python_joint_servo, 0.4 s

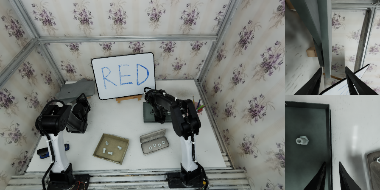R joints 21 120 86 -65 14 113, 339 -208 34, -2 -27 -96, -100 0 2, 27. L joints -4 123 41 79 -13 -91, 495 315 100, 98 18 -4, 4 1 100, 50. Camera -146 -66 863, 65 -2 -76, -2 -100 0
right.servo_j([0.366, 2.088, 1.499, -1.137, 0.253, 1.981])
right.gripper.move(0.027)
left.servo_j([-0.075, 2.145, 0.722, 1.370, -0.234, -1.593])
left.gripper.move(0.050)

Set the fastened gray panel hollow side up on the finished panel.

right.servo_j([0.413, 2.047, 1.666, -1.369, 0.235, 1.940])
right.gripper.move(0.028)
left.servo_j([-0.061, 2.204, 0.817, 1.300, -0.210, -1.595])
left.gripper.move(0.051)
